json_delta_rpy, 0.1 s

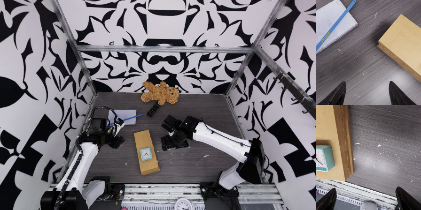R 186 -45 160, 7 18 -98, 22 -96 -16, 88. L 256 251 130, 46 -32 -83, -58 -82 0, 66. Camera -123 53 885, 64 -4 -77, -2 -100 3

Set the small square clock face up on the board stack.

{"right": {"position": {"x": -0.1, "y": -1.6, "z": -0.3}, "rotation": {"roll": 0.0, "pitch": 0.2, "yaw": -0.1}}, "left": {"position": {"x": 0.1, "y": 0.3, "z": -0.3}, "grip": 0.71}}
